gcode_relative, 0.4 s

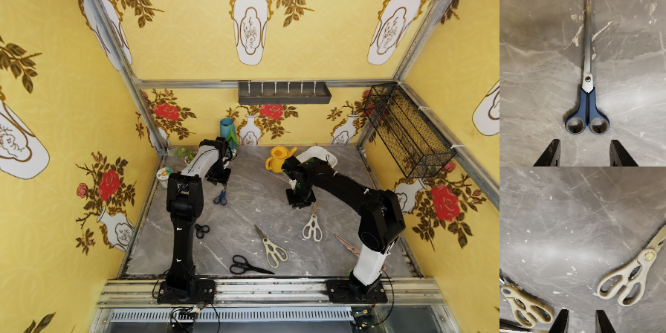R 287 -117 124, -2 1 -100, 11 -99 -1, 20. L 427 214 88, 0 0 -100, -24 -97 0, 39. Camera -126 69 888, 63 1 -77, 0 -100 -1

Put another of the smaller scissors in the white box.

T1 G91 G1 X-8.1 Y3.8 Z0.3 A-0.3 B0.2 C1.6 S20.5
T2 G91 G1 X-0.5 Y0.1 Z-0.4 A0.0 B0.0 C-0.1 S37.5
